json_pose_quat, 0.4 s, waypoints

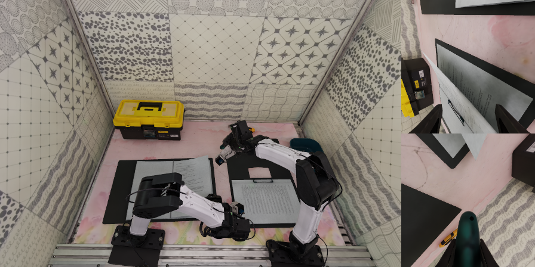R 416 -31 137, 58 31 -75, 37 72 59, 26. L 143 27 72, 76 13 -64, -62 -17 -77, 65. Camera -208 67 902, 66 4 -75, 8 -100 3
{"right": {"position": [0.416, -0.031, 0.137], "rotation": [0.246, 0.278, 0.894, 0.251], "gripper": 0.026}, "left": {"position": [0.143, 0.027, 0.072], "rotation": [0.314, -0.711, 0.562, -0.284], "gripper": 0.065}}

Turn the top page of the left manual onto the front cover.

{"right": {"rotation": [0.247, 0.278, 0.894, 0.252], "gripper": 0.000}, "left": {"position": [0.147, 0.067, 0.125], "rotation": [0.325, -0.719, 0.551, -0.271]}}
